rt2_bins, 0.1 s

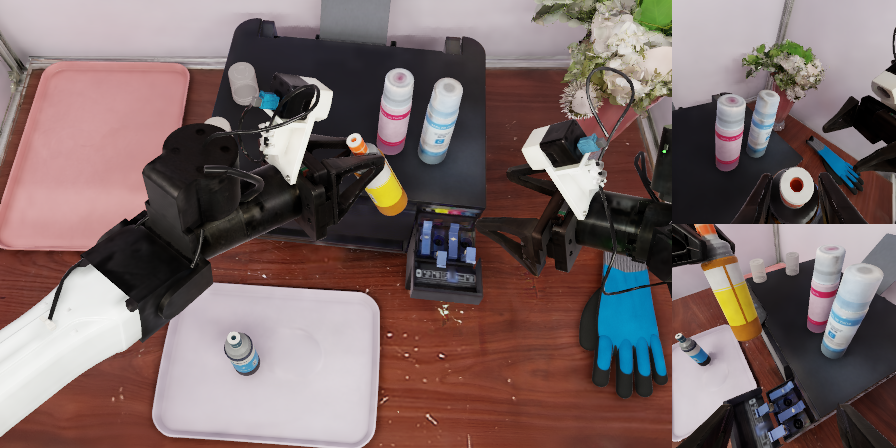R 310 -187 275, 48 77 -42, 83 -56 -7, 72. L 331 -28 329, 53 -84 -16, -79 -55 29, 32. Camera -4 1 830, 46 -1 -89, -1 -100 0

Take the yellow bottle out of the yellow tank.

0 128 129 131 131 124 140 39 127 118 128 119 127 117 214
